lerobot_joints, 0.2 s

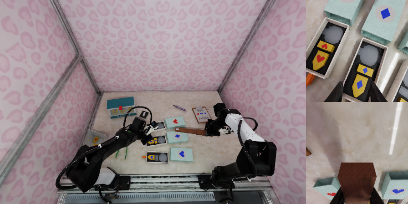R joints -4 86 65 -66 -11 94, 267 -292 107, 6 20 -98, -99 15 -3, 34. L joints -32 79 42 -16 19 21, 259 79 83, 30 -56 -77, -86 -51 4, 40. Camera -112 66 893, 64 0 -77, -1 -100 0
{"right_j1.pos": -4.3, "right_j2.pos": 85.6, "right_j3.pos": 64.6, "right_j4.pos": -65.8, "right_j5.pos": -11.3, "right_j6.pos": 94.2, "right_grip.pos": 37, "left_j1.pos": -31.8, "left_j2.pos": 79.1, "left_j3.pos": 41.5, "left_j4.pos": -16.3, "left_j5.pos": 18.7, "left_j6.pos": 20.9, "left_grip.pos": 43}

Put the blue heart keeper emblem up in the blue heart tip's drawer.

{"right_j1.pos": -12.9, "right_j2.pos": 79.8, "right_j3.pos": 58.4, "right_j4.pos": -66.3, "right_j5.pos": -11.6, "right_j6.pos": 97.4, "right_grip.pos": 0, "left_j1.pos": -33.3, "left_j2.pos": 74.9, "left_j3.pos": 39.4, "left_j4.pos": -16.6, "left_j5.pos": 10.4, "left_j6.pos": 9.2, "left_grip.pos": 43}
